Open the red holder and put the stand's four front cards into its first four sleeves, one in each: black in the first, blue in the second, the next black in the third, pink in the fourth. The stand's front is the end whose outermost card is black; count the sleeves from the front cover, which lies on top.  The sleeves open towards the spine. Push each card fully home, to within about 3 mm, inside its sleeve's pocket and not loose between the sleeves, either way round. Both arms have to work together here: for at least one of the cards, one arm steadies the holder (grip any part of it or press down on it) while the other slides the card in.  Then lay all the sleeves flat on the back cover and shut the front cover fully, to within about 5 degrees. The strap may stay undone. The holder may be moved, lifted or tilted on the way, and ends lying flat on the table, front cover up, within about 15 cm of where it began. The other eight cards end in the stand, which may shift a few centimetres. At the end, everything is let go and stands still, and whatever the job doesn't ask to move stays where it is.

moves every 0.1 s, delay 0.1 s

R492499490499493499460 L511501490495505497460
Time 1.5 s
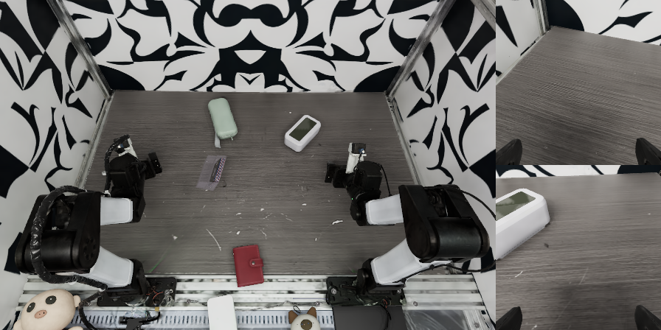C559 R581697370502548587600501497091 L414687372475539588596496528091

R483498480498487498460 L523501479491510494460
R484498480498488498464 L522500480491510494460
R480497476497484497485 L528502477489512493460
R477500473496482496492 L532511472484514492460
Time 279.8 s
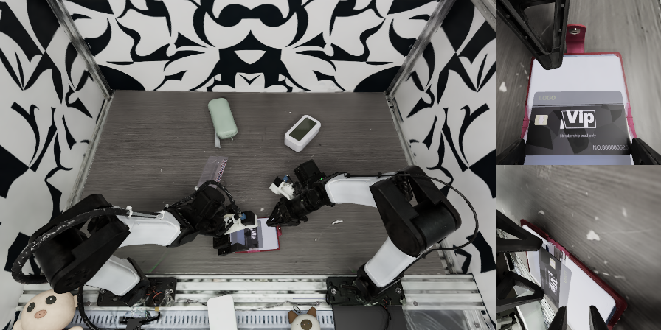C559 R519705321429566476564575517018 L502705314574568505507500400085

R512522494500501489500 L512500501501499497500
R513522493499501489500 L513500501
R513521493499501489500 L514500501
R513521493499501489500 L514500501
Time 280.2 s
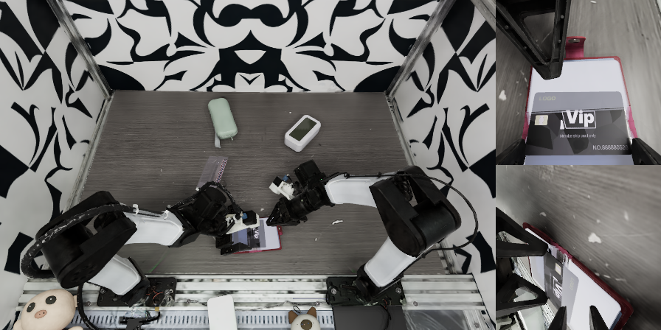C559 R519705321428566477564575517018 L504705314575566505507500400085

R513521493499501488500 L515499501
R513521493499501488500 L516499501
R513521493499501488500 L514499501
R513521493499501488500 L512499501
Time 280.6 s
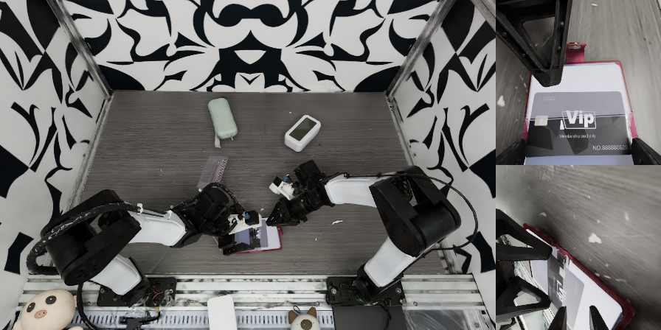C559 R519705321428566477563575517018 L505705314575566505507500400085

R513521493499501488500 L507498501
R513521493499501488500 L504498501
R513521493499501488500 L504498501
R513521493499501488500 L503498501
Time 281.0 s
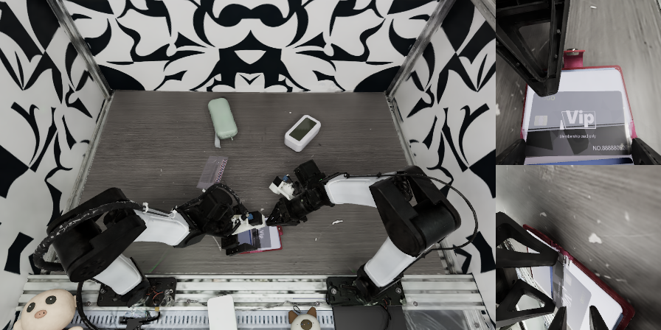C559 R519705321428566477563575517018 L507705314575566505507500400084

R513521493499501488500 L503498501
R513521493499501488500 L502498501
R513521493499501488500 L502498501
R513521493499501488500 L501498501
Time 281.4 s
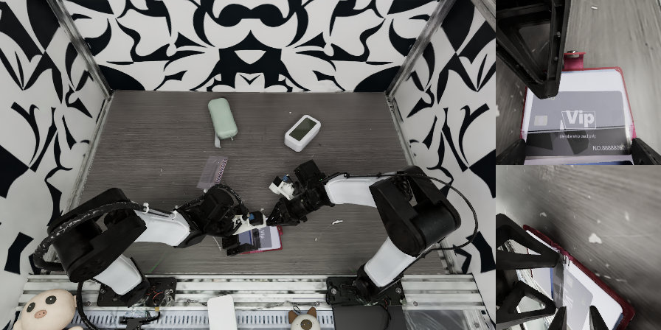C559 R519705321428566477563575517018 L507705314575566506508500400084

R513521493499501488500 L501498501
R513521493499501488500 L501498501
R513521493499501488500 L501498501
R513521493499501488500 L501498501
R513521493499501488500 L501498501
R513521493499501488500 L501498501
R513521493499501488500 L501498501
R513521493499501488500 L501498501
R513521493499501488500 L501498501
R513521493499501488500
R513521493499501488500
R513521493499501488500
R513521493499501488500
R513521493499501488500
R513521493499501488500
R513521493499501488500 L502499501501499499500
R513521493499501488500 L503499502501498500500
R513521493499501488500 L505499502501497500500
R513521493499501488500 L507499502501496499500
